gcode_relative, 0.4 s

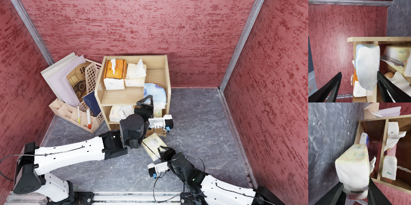R 207 -114 111, 75 55 -36, 29 22 93, 40. L 294 -67 370, 95 -30 -7, -7 0 -100, 78. Camera -139 -87 905, 64 1 -77, 1 -100 0

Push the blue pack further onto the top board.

T1 G91 G1 X0.0 Y0.0 Z0.0 A0.0 B0.0 C0.0 S33.7
T2 G91 G1 X-1.4 Y-0.2 Z-1.0 A0.2 B-0.3 C0.0 S78.3
